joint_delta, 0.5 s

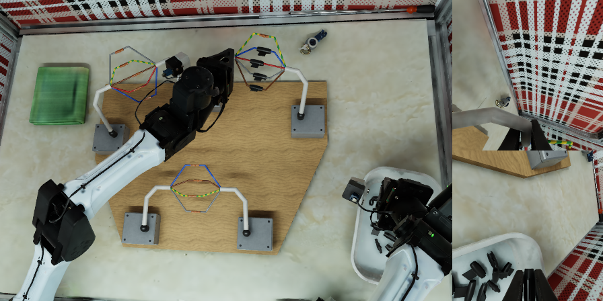R joints -44 76 43 -31 -31 -108, 268 -448 102, 63 10 -77, 74 -38 55, 10. L joints -43 146 123 1 -18 -99, 556 -134 154, 86 -37 -34, 33 -11 94, 10. Camera 123 -238 942, 26 14 -95, 0 -99 -14

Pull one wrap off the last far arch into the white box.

R475575461516530462490 L499498500500496500490
